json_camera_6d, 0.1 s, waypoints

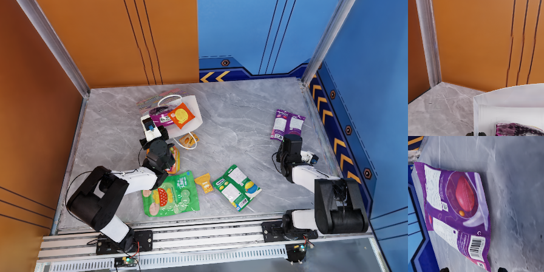R 355 37 1014, 26 -33 91, -20 90 39, 35. L -217 -50 889, -49 -77 41, 87 -42 24, 3. Camera 954, -1 -51 -86
{"right": {"position": [0.355, 0.037, 1.014], "rotation": [0.944, 0.285, -0.166, -0.204, 0.900, 0.386], "gripper": 0.035}, "left": {"position": [-0.217, -0.050, 0.889], "rotation": [0.017, -0.475, -0.880, 0.874, -0.420, 0.244], "gripper": 0.003}}

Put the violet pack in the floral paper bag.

{"right": {"position": [0.366, 0.026, 1.050], "rotation": [0.946, 0.279, -0.163, -0.199, 0.900, 0.387], "gripper": 0.035}, "left": {"position": [-0.218, -0.050, 0.888], "rotation": [0.015, -0.472, -0.882, 0.871, -0.426, 0.243], "gripper": 0.000}}
